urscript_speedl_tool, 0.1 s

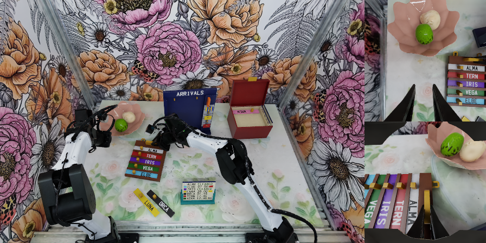R -126 841 573, -76 63 15, 15 -6 99, 10. L -327 744 522, 5 85 53, 99 1 -10, 29. Camera 887, 1 76 65, 100 -2 0

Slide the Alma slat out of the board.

speedl(in_tool([-0.002, -0.006, 0.005, 0.00, 0.00, 0.00]), a=5) # right
rq_move(255) # right
speedl(in_tool([0.000, 0.000, 0.000, 0.00, 0.00, 0.00]), a=5) # left
rq_move(171) # left
